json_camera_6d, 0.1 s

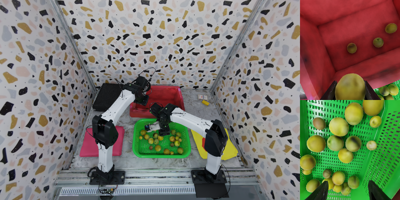R 77 206 828, -6 61 79, -16 -79 60, 60. L -50 13 868, 15 27 95, 94 27 -23, 41. Camera 891, 2 -64 -77
{"right": {"position": [0.077, 0.206, 0.828], "rotation": [-0.986, 0.090, -0.144, -0.159, -0.786, 0.598], "gripper": 0.060}, "left": {"position": [-0.050, 0.013, 0.868], "rotation": [0.321, -0.922, 0.214, 0.935, 0.273, -0.227], "gripper": 0.041}}

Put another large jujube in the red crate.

{"right": {"position": [0.079, 0.219, 0.835], "rotation": [-0.987, 0.116, -0.109, -0.160, -0.754, 0.637], "gripper": 0.061}, "left": {"position": [-0.044, -0.003, 0.863], "rotation": [0.332, -0.931, 0.150, 0.926, 0.291, -0.242], "gripper": 0.037}}
